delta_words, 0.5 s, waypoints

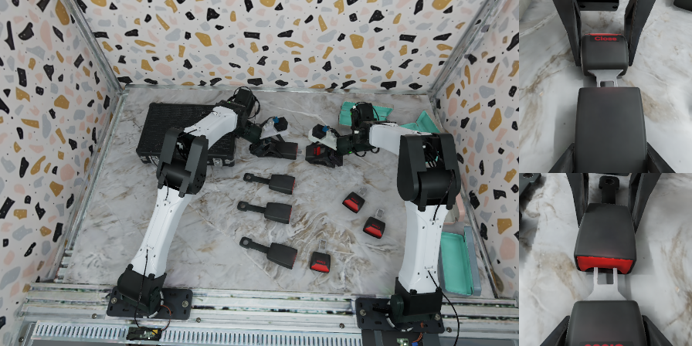R 173 809 547, -78 61 14, 13 -6 99, 51. L 71 805 562, 82 55 -15, -17 -1 -99, 48. Camera 823, 0 86 51, 100 0 0

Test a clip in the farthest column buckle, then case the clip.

R right 13 tipnear 1 cw 1 close 41 L left 1 down 2 near 1 tipleft 1 close 43
